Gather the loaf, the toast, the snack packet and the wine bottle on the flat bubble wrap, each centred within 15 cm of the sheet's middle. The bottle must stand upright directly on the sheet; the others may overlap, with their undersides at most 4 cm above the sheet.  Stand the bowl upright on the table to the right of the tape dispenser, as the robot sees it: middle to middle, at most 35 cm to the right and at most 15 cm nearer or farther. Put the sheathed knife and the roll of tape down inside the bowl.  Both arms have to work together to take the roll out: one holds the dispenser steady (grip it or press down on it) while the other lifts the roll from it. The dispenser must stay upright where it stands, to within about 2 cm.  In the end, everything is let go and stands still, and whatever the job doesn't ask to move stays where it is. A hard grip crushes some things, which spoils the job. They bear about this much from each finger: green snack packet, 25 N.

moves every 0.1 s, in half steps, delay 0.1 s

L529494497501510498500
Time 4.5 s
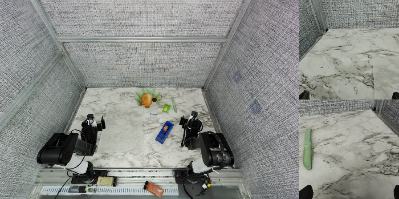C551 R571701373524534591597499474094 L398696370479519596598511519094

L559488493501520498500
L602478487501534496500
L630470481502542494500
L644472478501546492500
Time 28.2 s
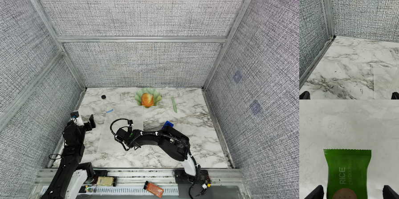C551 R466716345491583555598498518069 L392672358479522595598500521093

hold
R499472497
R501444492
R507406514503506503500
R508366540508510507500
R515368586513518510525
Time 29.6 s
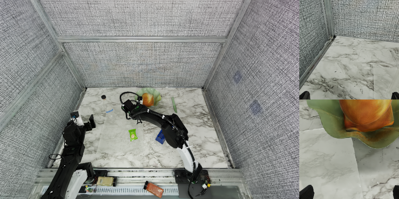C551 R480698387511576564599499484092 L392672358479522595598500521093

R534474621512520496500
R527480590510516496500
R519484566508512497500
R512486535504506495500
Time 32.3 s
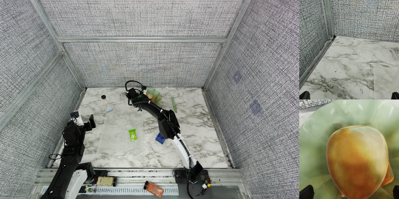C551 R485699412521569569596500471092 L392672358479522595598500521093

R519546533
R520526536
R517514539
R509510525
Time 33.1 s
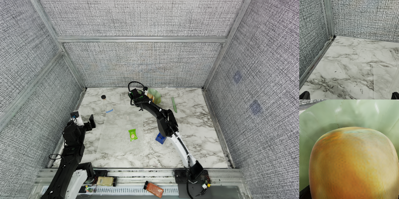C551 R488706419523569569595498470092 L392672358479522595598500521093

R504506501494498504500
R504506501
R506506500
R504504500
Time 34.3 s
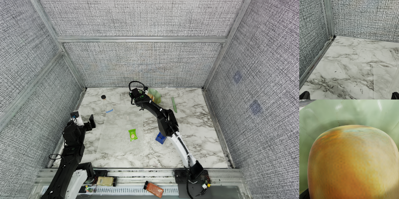C551 R488707419521571567596499471084 L392672358479522595598500521093

R500500500502502501494
R500500500502502501494
R500500500502502501495
R502500501500500500495
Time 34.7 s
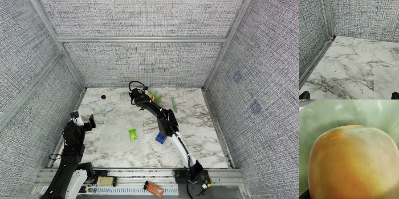C551 R488707419521571567596499471082 L392672358479522595598500521093

R500474496500502500507
R499448491
R497418486
R498398484
R498408482
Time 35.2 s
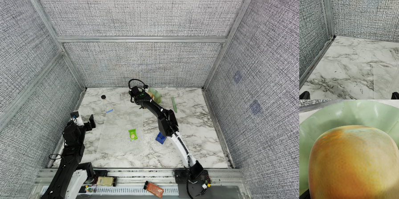C551 R488700419521571567596499471082 L392672358479522595598500521093

R501430477
R501472475496500494500
R501500475492500493500
R500508478494500493500
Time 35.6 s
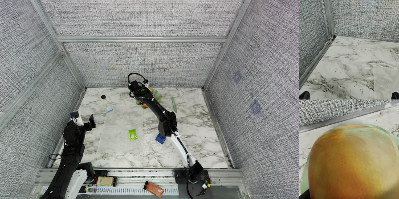C551 R488689418521570568595501470082 L392672358479522595598500521093

R496484490
R494480493
R494478493
R494480493
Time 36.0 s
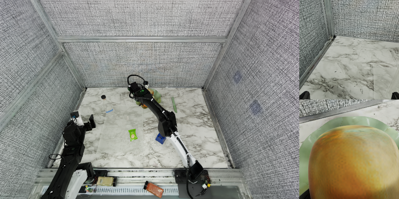C551 R488691417523571567595498470082 L392672358479522595598500521093

R497480497
R501480498
R502482501
R502480501
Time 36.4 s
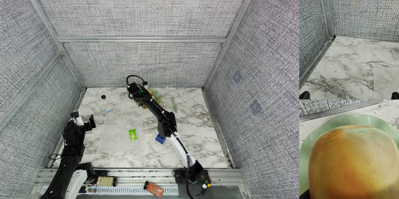C551 R487691416523571567595497470082 L392672358479522595598500521093

R502482501
R501482503
R501484503
R501490503
R499494502
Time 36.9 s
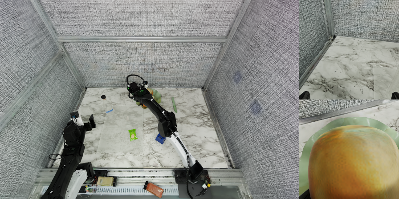C551 R488689416523571567595498470082 L392672358479522595598500521093

R499494502
hold
R502508501
R503512499
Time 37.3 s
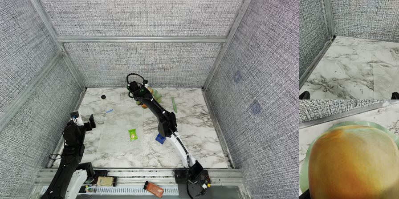C551 R487687417522570568595500470082 L392672358479522595598500521093

R503514499
R500508500
hold
R499494504
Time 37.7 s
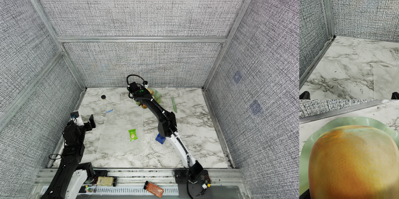C551 R488689416523571567595498470082 L392672358479522595598500521093

R499496504
R499496502
R499496502
hold
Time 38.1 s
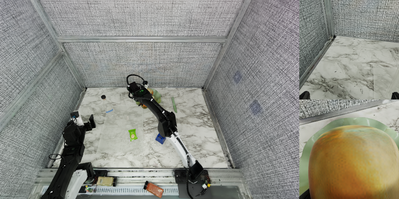C551 R488689416522570567595498470082 L392672358479522595598500521093

hold
hold
R484498476
R466498454
R444498424
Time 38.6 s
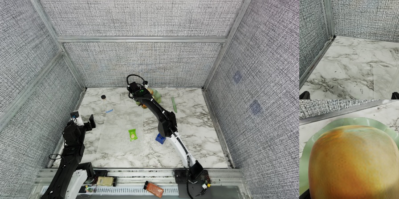C551 R488689414523571567595497470082 L392672358479522595598500521093

R424496405501498503500
R417504394501494503500
R424510394500494500500
R429516397500490500500
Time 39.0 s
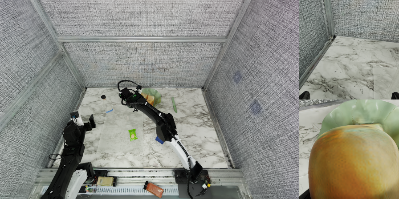C551 R476688400519571568597499474082 L392672358479522595598500521093

R430516399502486501500
R431522393501478498500
R424520394502472501500
R418518397504468501500
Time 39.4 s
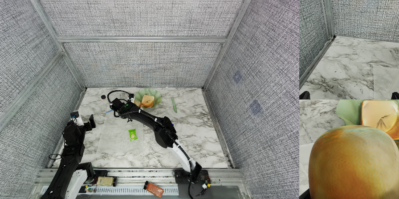C551 R464690383512572569599498484082 L392672358479522595598500521093

R417520396504466501500
R417524396502464501500
R415526393503464499500
R415526393501462498500
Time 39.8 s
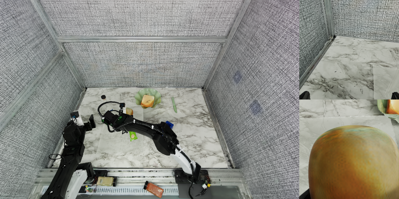C551 R451692365499570571600499502082 L392672358479522595598500521093

R416528391499462497500
R424538399499464497500
R432550406499466497500
R453574434497476497500
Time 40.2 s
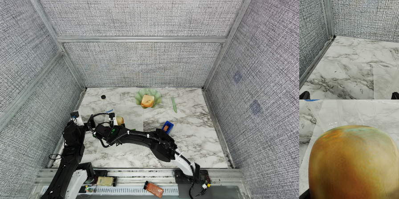C551 R438694349485569571598500521082 L392672358479522595598500521093

R469590458495482496500
R484596481495490496500
R491604490496494494500
R494600493494496493500
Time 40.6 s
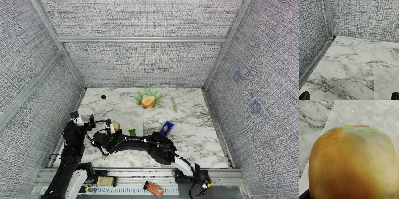C551 R434700342478568570596502528082 L392672358479522595598500521093

R497598492495496491500
R501586492494496489500
R501574492494496489500
R501566492494496489514
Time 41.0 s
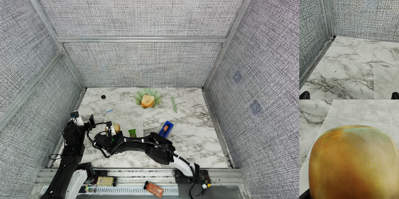C551 R433705343477567570596503528082 L392672358479522595598500521093

R504564491494496489512
R506566491494496487508
R506566490494496487500
R509564488493496484500
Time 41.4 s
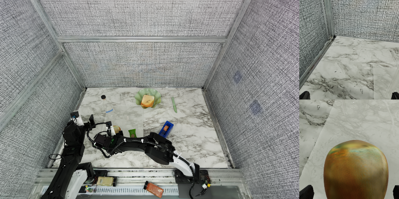C551 R432706343477567570596504528093 L392672358479522595598500521093

R510546491494496489500
R505520493496496494500
R501500496
R498492499
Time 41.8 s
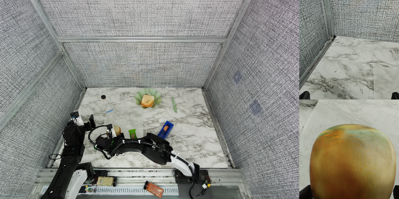C551 R434714342480571568595499530093 L392672358479522595598500521093

R500492500
R500492500
R500492500
R500492500
R500492500
R500492500
R500492500
R500492500
R500492500
R498492499
R500492500
R498492499
R498492499
R498492499
R498492499
R497494501
hold
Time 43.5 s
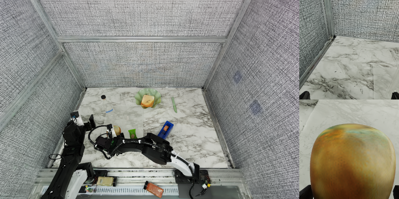C551 R434714341479571568595499530093 L392672358479522595598500521093

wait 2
R506490479
R513480456
R518452443
R520428443
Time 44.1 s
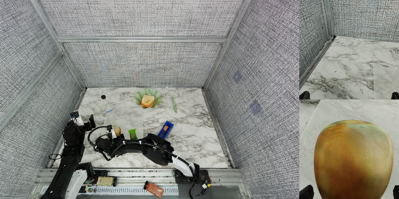C551 R434712337478571567595499532093 L392672358479522595598500521093

R529396460501508503500
R543376474501514503500
R574406525492532514500
R600440568483546528500
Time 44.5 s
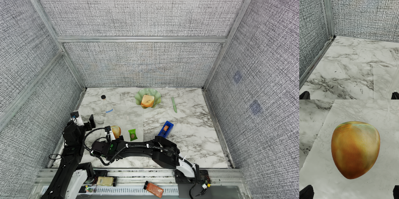C551 R437696329476571566595503531093 L392672358479522595598500521093

R622490598474556533500
R631526621468560537500
R615538617468558543500
R599534604469554550500
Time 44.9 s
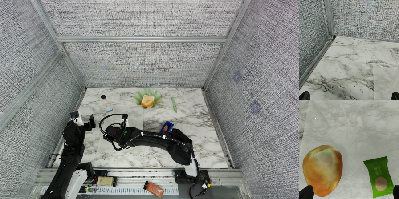C551 R458690345484575564598519502093 L392672358479522595598500521093

R589524602473552556495
R583516604476552559495
R583516604478550560492
R586516609480550561492
